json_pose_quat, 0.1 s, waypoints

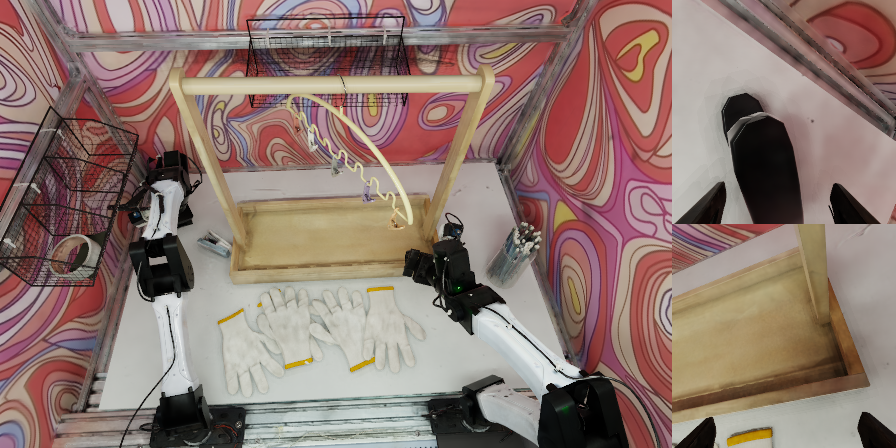R 326 -227 137, 77 9 -64, -13 -95 -30, 93. L 549 459 39, 16 46 -87, 81 44 38, 67. Camera -128 2 987, 55 -2 -83, -4 -100 -1
{"right": {"position": [0.326, -0.227, 0.137], "rotation": [0.107, -0.896, 0.125, -0.412], "gripper": 0.093}, "left": {"position": [0.549, 0.459, 0.039], "rotation": [0.043, -0.467, -0.848, -0.246], "gripper": 0.067}}

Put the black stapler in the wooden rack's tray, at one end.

{"left": {"position": [0.542, 0.464, 0.027], "rotation": [0.062, -0.473, -0.847, -0.235], "gripper": 0.066}}
